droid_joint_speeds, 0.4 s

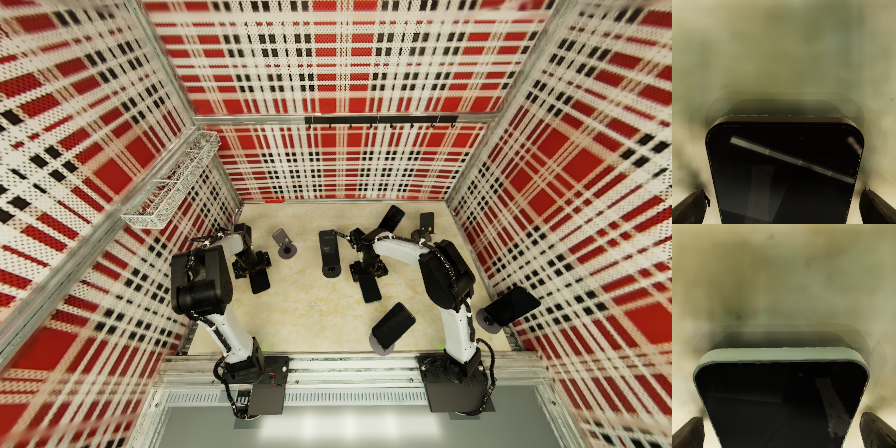R joints 37 123 88 -60 -2 24, 304 -71 17, -8 -1 -100, 22 -98 0, 92. L joints 13 109 67 -43 -1 -11, 339 388 16, 7 3 -100, 41 -91 0, 92. Camera -53 54 799, 63 0 -77, 0 -100 0

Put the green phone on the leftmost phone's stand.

[0.01, 0.00, 0.02, -0.02, 0.01, 0.01, 0.00, 0.00, -0.02, 0.00, 0.00, -0.01, 0.00, 0.00]
